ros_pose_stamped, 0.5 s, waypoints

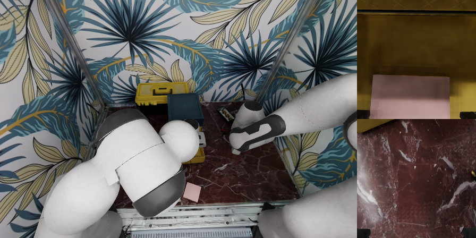R 380 -252 121, 0 -1 -100, 96 -29 0, 78. L 382 2 45, 13 0 -99, 8 -100 1, 77. Camera -67 64 872, 63 -2 -78, -1 -100 1
right_pose: {position: {x: 0.3795, y: -0.2516, z: 0.1213}, orientation: {x: 0.802, y: 0.598, z: -0.003, w: 0.003}}
right_gripper: {position: 0.0775}
left_pose: {position: {x: 0.3820, y: 0.0022, z: 0.0454}, orientation: {x: 0.997, y: 0.040, z: 0.066, w: 0.001}}
left_gripper: {position: 0.0767}

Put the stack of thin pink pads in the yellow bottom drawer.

right_pose: {position: {x: 0.3796, y: -0.2524, z: 0.1205}, orientation: {x: 0.802, y: 0.597, z: -0.001, w: 0.001}}
right_gripper: {position: 0.0776}
left_pose: {position: {x: 0.3769, y: 0.0046, z: 0.0483}, orientation: {x: 0.997, y: 0.040, z: 0.061, w: -0.004}}
left_gripper: {position: 0.0780}
